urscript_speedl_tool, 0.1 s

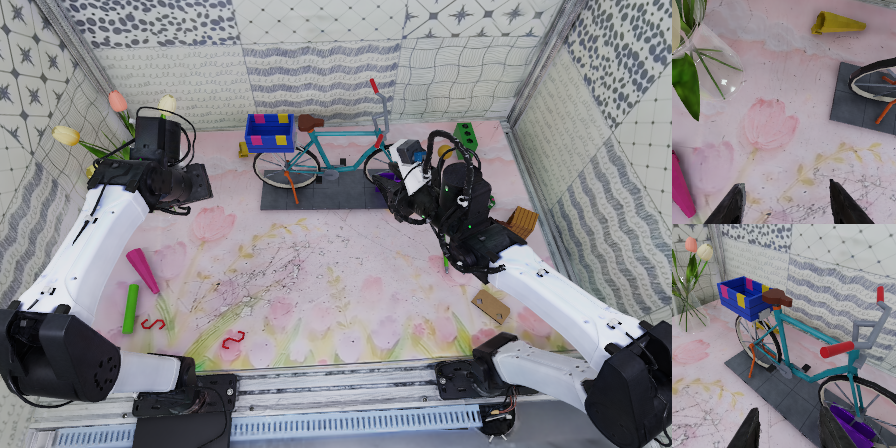R 91 583 460, -61 23 76, 77 -7 64, 34. L -301 636 466, -8 84 54, 96 -7 25, 52. Camera 858, -1 86 51, 100 1 0

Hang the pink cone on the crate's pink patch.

speedl(in_tool([0.028, 0.020, -0.093, -0.01, -0.11, 0.18]), a=5) # right
rq_move(156) # right
speedl(in_tool([-0.045, -0.068, 0.021, 0.04, -0.09, -0.12]), a=5) # left
rq_move(101) # left
